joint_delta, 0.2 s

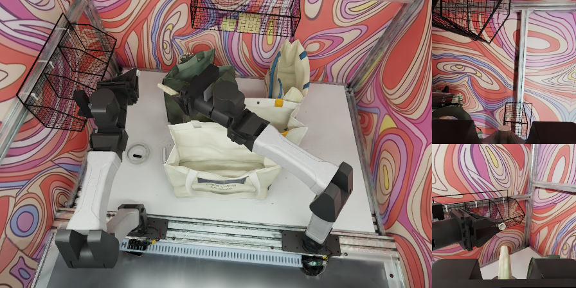R joints 56 104 103 -1 -4 0, 309 176 373, 50 86 -4, 86 -50 0, 15. L joints 5 58 56 0 -6 -90, 376 312 381, 98 19 -4, 4 0 100, 15. Camera -155 27 961, 48 3 -88, 9 -100 1

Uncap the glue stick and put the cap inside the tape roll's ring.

R502488499498500500485 L504503504503498499485
